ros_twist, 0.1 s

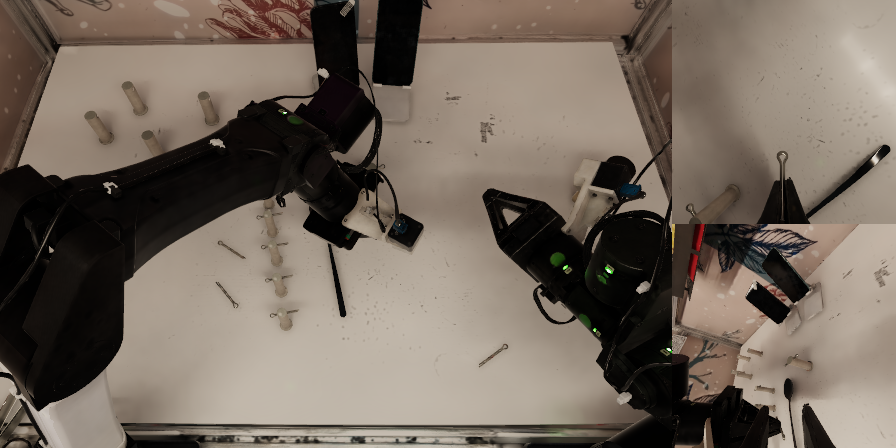R 294 -161 185, 85 42 -30, 1 -59 -81, 25. L 296 -14 100, -5 -50 -87, -81 53 -26, 3. Camera 9 30 700, 44 1 -90, 1 -100 -1

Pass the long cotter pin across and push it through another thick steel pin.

right_twist: {linear: {x: -0.080, y: 0.213, z: -0.027}, angular: {x: 0.00, y: 0.04, z: 0.66}}
right_gripper: {position: 0.025}
left_twist: {linear: {x: -0.010, y: 0.024, z: 0.052}, angular: {x: -0.26, y: -0.18, z: -0.03}}
left_gripper: {position: 0.000}
